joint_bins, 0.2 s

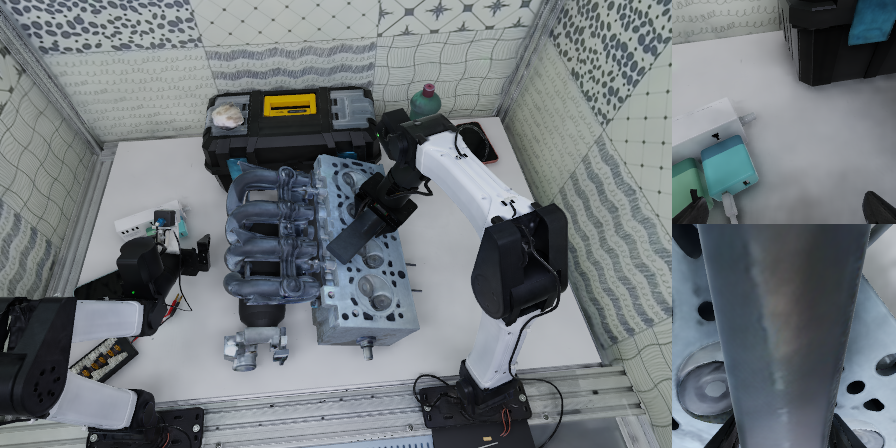R joints 16 105 94 -75 -23 60, 326 -138 151, -6 40 -91, -69 -68 -25, 50. L joints -7 89 20 44 0 5, 377 259 66, 89 -12 -43, -15 -99 -5, 88. Camera -90 -45 826, 53 -3 -85, -8 -100 -1

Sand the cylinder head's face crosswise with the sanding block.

133 106 102 135 129 134 21 128 128 128 128 128 128 255
